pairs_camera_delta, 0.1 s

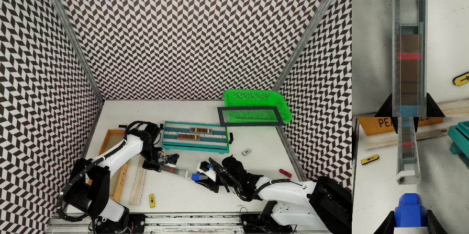R 105 276 807, -82 14 56, 31 -71 63, 37. L -73 230 825, 33 65 68, -24 76 -61, 37. Camera 883, 1 -63 -77

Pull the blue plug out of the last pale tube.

R: position x=+6 y=+8 z=+1 rotation rx=-0.6 ry=+0.0 rz=-1.4 grip=-12 | L: position x=-4 y=+2 z=+3 rotation rx=-0.5 ry=-1.3 rz=-0.1 grip=-12
